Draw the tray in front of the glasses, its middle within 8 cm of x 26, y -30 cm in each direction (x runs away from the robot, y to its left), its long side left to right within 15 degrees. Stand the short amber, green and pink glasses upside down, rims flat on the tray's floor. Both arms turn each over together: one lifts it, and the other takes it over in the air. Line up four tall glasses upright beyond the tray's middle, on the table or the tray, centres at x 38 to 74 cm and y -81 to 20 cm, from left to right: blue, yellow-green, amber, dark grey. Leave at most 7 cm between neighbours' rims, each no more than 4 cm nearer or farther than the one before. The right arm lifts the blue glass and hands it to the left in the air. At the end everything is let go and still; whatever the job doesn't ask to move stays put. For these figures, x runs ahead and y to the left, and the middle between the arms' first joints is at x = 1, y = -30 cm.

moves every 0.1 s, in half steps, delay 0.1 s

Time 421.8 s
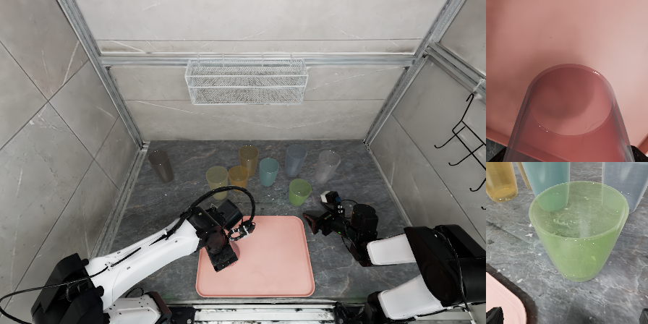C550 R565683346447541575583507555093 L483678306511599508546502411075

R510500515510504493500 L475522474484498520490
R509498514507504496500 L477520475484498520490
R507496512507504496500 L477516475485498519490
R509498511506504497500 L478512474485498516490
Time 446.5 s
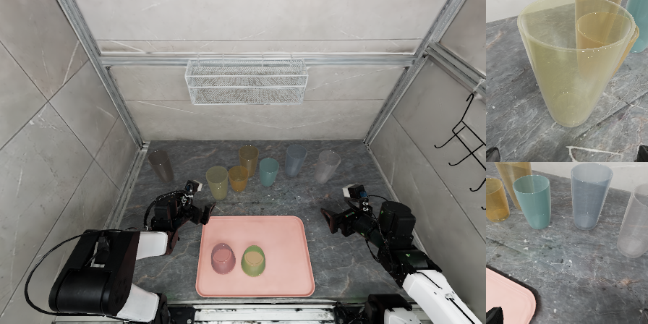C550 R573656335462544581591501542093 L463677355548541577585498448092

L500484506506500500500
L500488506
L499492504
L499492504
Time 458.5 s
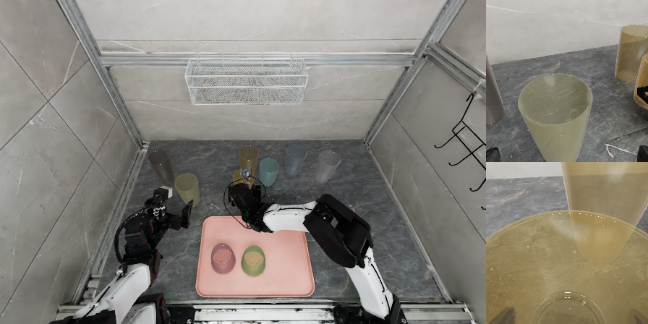C550 R499682372486544589599511510076 L446659344530522593595502469092

R506428473496494548490 L570526437484544488500
R508426474496494551490 L587530448484546488500
R509432476496496545490 L579534459484540488500
R506430479497496547490 L587524469488540489500
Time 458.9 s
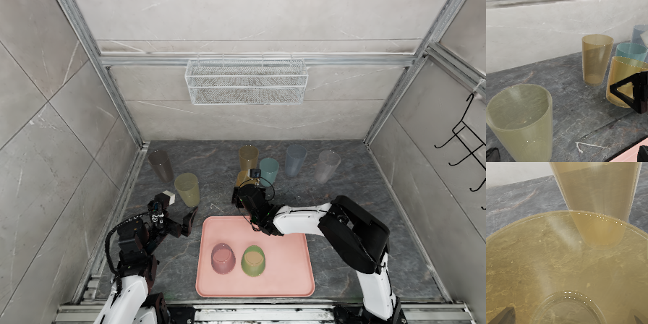C550 R502678367475546585595530511076 L455654337549519585586501450092

R503428476497494550490 L588518476493538488500
R506432476497494547490 L589512482494536489500
R508430474496494548490 L587500489500536489500
R505424474496494551490 L586490493502534489500
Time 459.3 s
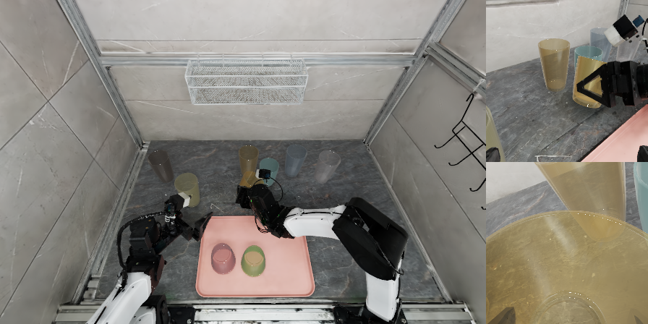C550 R504675364467545583589544511076 L467655335563518576577497437092

R505428474496494548490 L582478495508532488500
R506428473496494548490 L583468499511532488500
R506428473496492551490 L585460500515534487500
R508432471497492547490 L581464499514532488500
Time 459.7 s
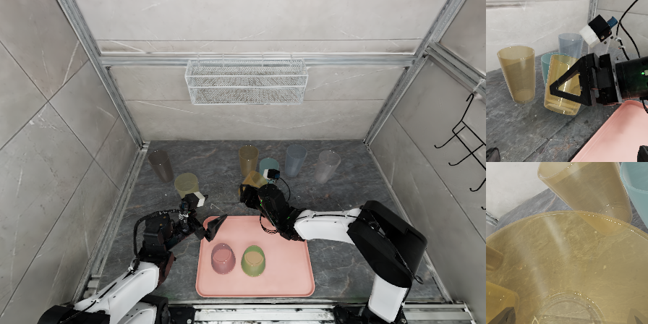C550 R506670360458542581579560510076 L480654334575513565566496425092

R508428471497492550490 L582464497514534488500
R506424470497492552490 L586464496514534488500
R506428473497492547490 L575472496510530490500
R509424470496492551490 L561478494507526493500
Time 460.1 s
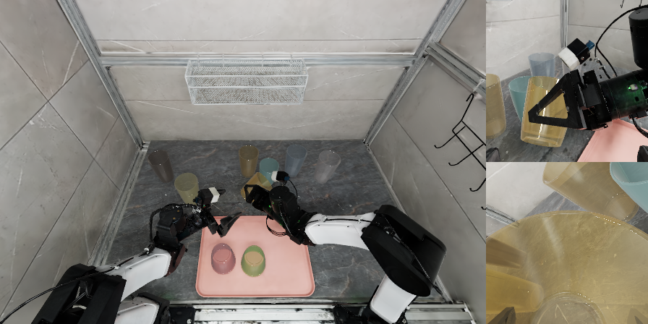C550 R509667357449537578566574508076 L493649335585505553553498415092

R512420467495490555490 L548484493504522493500
R516418460494490562490 L534494493501516496500
R514416459494488565490 L521504492499512499500
R511414459495488564490 L510510493496508499500
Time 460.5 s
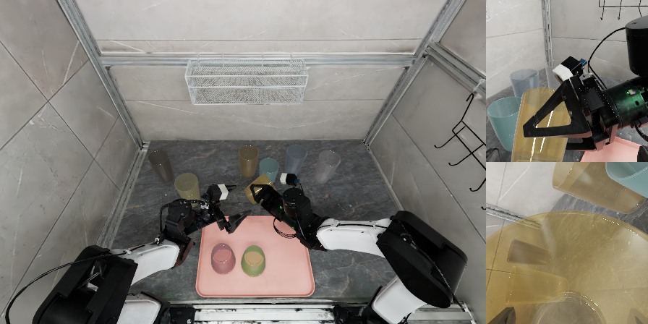C550 R513662353441530575549587504076 L499645335589500545545501411092

R509416462496488560490 L508512494494506500500
R506422467499490551490 L507514496494506500500
R506426470500490547490 L507516496493506502500
R506434473501492540490 L507514496493506502500
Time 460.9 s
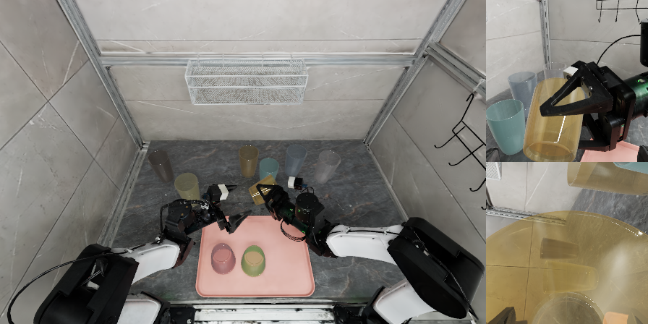C550 R515656348433519572528596500076 L500645334590499544544501410092

R508438474501492537490 L504508496
R508440477502492532490 L503506497
R505442480504494528490 L503506500
R508444480504494528490 L501506501
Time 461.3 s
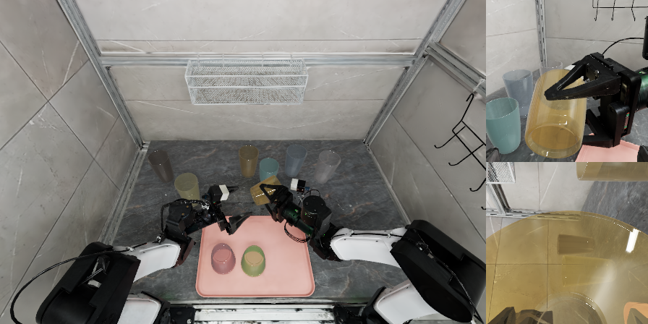C550 R516653346430513570515599497076 L500646334591500542542500409092

R506446479504494528490 L501506501
R508450480505494524490 L499504501
R504454484506496517490 L499504501
R502456486507496512490
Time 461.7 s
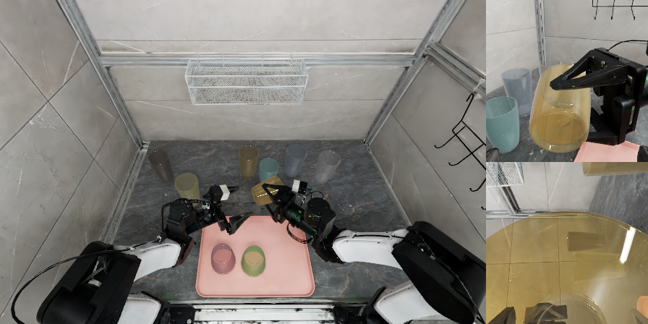C550 R517651345429509569507600495076 L501646334591500542542499409092

R502460489509496511490
R502462489507496510490
R502466489507498510490
R503470491506498508490
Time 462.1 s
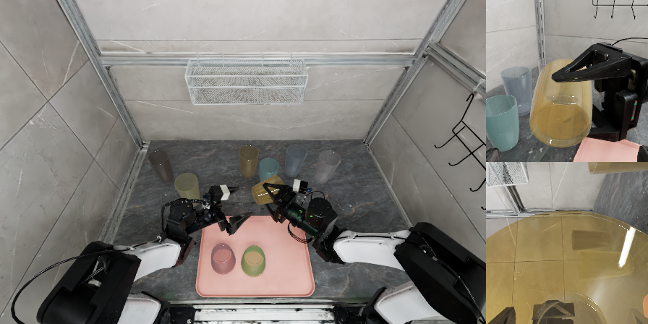C550 R517649344428506569505600496076 L501646334591501542542498409092

R500480494506498505490
R498494496
hold
R500504500
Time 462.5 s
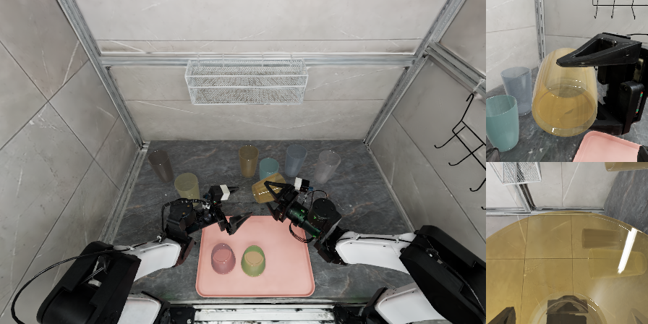C550 R517646343427501568501600499076 L501646334591501542542498409092

R499504501
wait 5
L523498511
L545498523
L563498532
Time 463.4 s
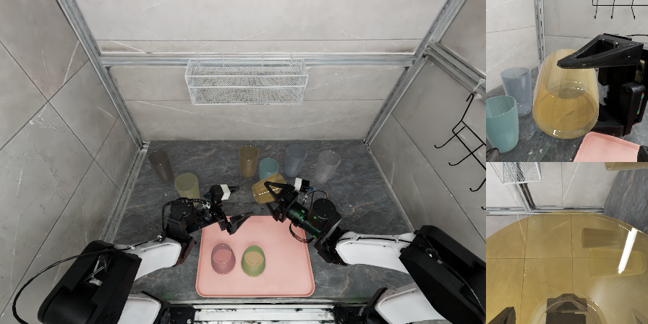C550 R517646343427501568501600499076 L502646335591501541541498409092

L561498535
L539496528503492500500
L531496526503492500500
L528496523501492499500
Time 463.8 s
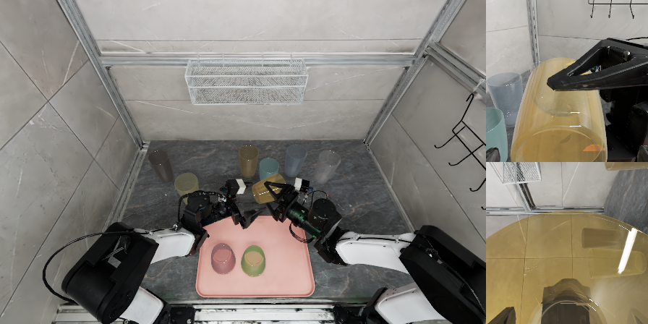C550 R517646343427501568501600499076 L512646338592501539539498408092

L530498523501494499500
L520500516500494500500
L516498512501494499500
L514496511501494499500
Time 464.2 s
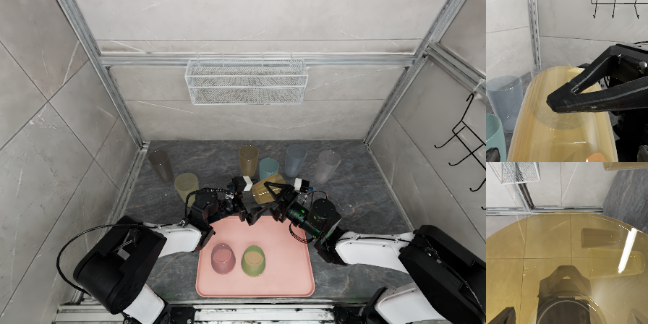C550 R517646343427502568501600499076 L516646341592501540540499408092

L519498512
L516498512
L515498514
L514500511
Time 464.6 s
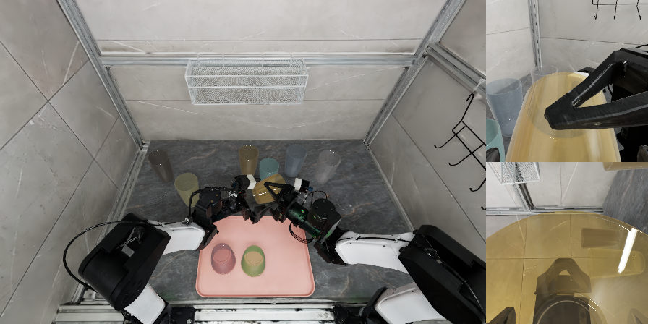C550 R517646343427502568501600499076 L519646342592501540540499408092

L513500509
L507500507
L503500506
L502500504
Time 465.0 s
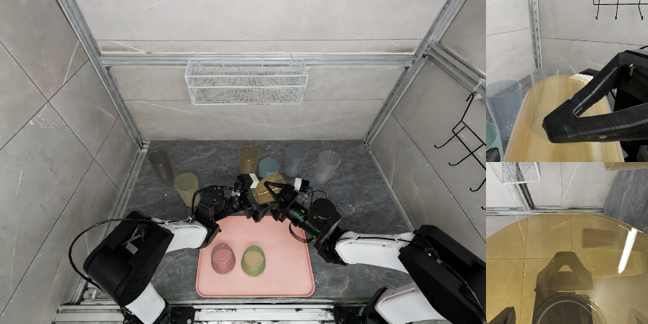C550 R517646343427502568501600499076 L520646343591501541541499409092

L502500504
L502500504500496500460
L501500501500498500460
L501500501500498500460
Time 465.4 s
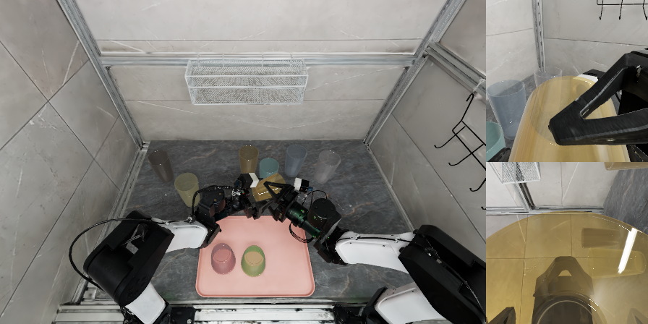C550 R517646343427502568501600499076 L520646344591501542542499409076

L503500497500500500460
L501500499500500500460
hold
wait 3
R501500499499500499518
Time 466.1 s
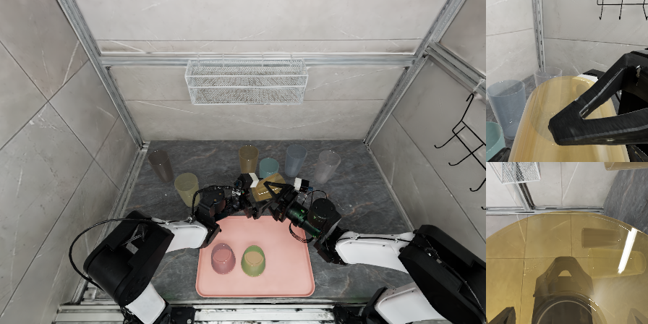C550 R517646343427502568501600499076 L520646344591501542542499409076

R500500497499500499518
R501500499499500499517
R501502499 L497498503
L495496506
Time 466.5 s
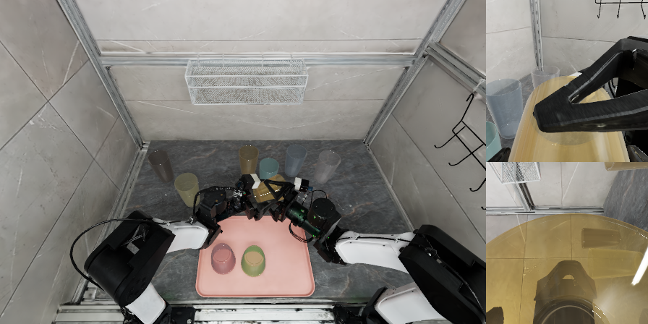C550 R517646344427502568502600499092 L521646343591501542542499409076

L496496504
L496496504
L499496501
R511496488 L499496501
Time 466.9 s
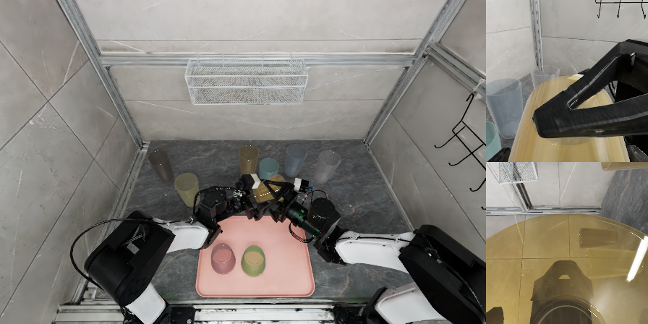C550 R517647343427503568502600498092 L521646343591501542542499409076

R521496478
R543502460 L493500496499500504490
R561514447498500496500 L487502491497500509490
R554514457 L486506489496500510490
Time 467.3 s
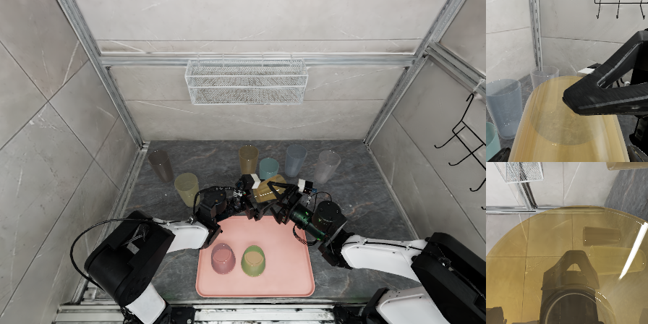C550 R521645340427502568501600499092 L521647343591502541541498409076

R555512464501500487500 L468510478492498520490
R557520468503500476500 L454518468487498532490
R568532474506502462500 L441532455480498542490
R567540481505502450500 L436548445475500550490
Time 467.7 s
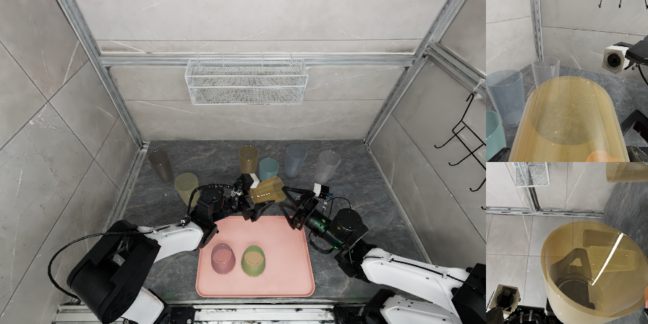C550 R531641335429501570505600504092 L518645341590510542542499409076

R565554487504500443500 L451572438469500556490
R563564488501500438500 L467584436465500561490
R562562490499500436500 L497580436465500561490
R559554490502498436500 L519564436469500559490
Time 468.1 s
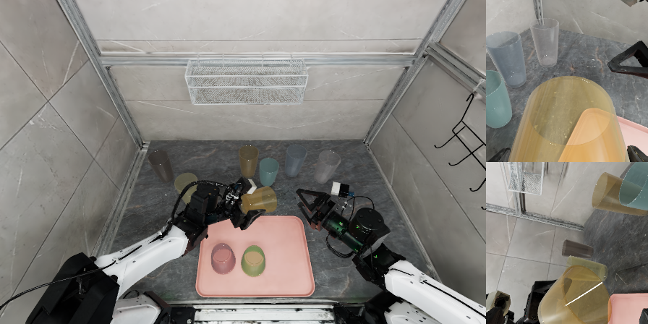C550 R543642333434511574528595511092 L512651334584535541544498410076

R561544491504498438500 L530556433474500557490
R562542490505498439500 L528556438474496557490
R563540488505498439500 L524564443472494559490
R562538490505496439500 L521568446469492562490
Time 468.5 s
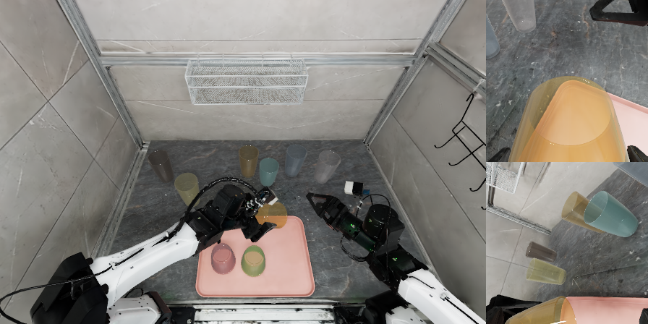C550 R554645333442524578555583515092 L520655325574558533541499409076

R562534490507496440500 L518564443471490560490
R562530490505496442500 L517558441471490560490
R563528488507496443500 L514556439471490560490
R562524490507496443500 L511556439471492560490
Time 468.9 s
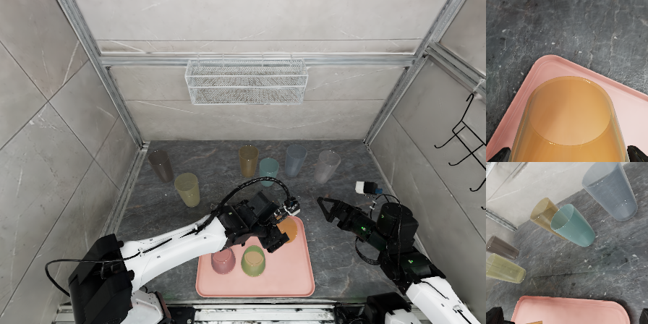C550 R566647332453535581576563517092 L529662317556579525542498409076

R562524490508496445500 L506556438472492562490
R561522491508496445500 L502556433471492563490
R563520491509496443500 L498554435472492562490
R561516494510496446500 L490552438474492560490
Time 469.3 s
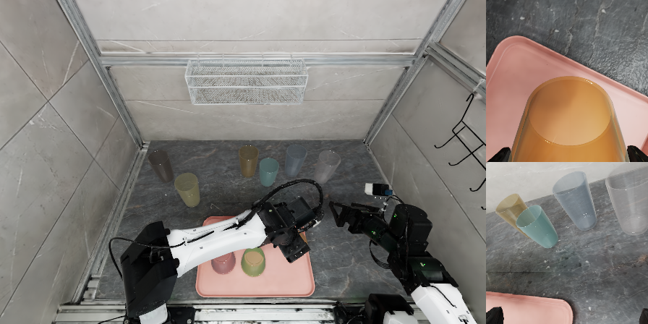C550 R579649331468542585592535518092 L540669309534593514544498410076

R539512496506494462500 L470542453479494549490
R531510496505494466500 L458540463483494544490
R528508496505494469500 L450538472486496539490
R532506498505496472500 L460536476487498534490
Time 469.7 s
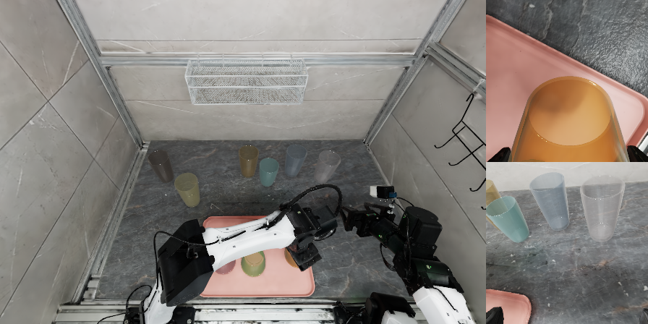C550 R586650331476543587597516519092 L542674305520598508546498411076

R521506498502496480500 L461530477488500530490
R510510498498496487500 L461528477490500529490
R504510498498494493500 L463524479490500526490
R506510500497496494500 L465524478491500524490
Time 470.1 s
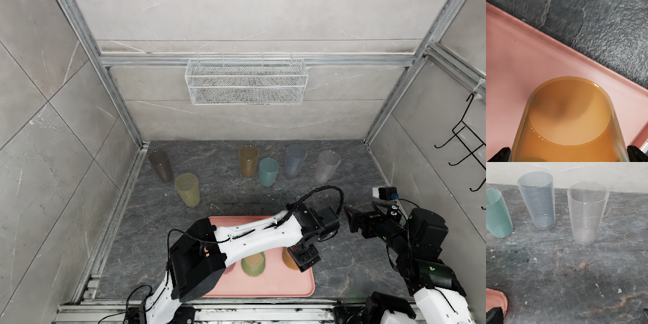C550 R590650331481543588598503519092 L542678304513599505547498412076

R507510498498498496500 L465528478491500524490
R501510499 L463524479491502524490
R500510500 L464524480491502524490
R497512500 L465522478489502523490
